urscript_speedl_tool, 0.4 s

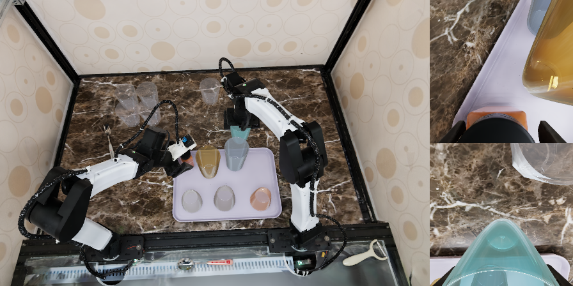R 81 834 497, 1 99 15, 100 -1 2, 77. L -119 878 384, 59 75 30, 46 -1 -89, 67. Camera 942, -1 89 46, 100 1 0

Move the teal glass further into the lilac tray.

speedl(in_tool([0.000, 0.112, -0.146, 0.08, 0.01, -0.51]), a=5) # right
rq_move(159) # right
speedl(in_tool([0.018, 0.010, -0.094, -0.01, -0.04, -0.02]), a=5) # left
rq_move(70) # left
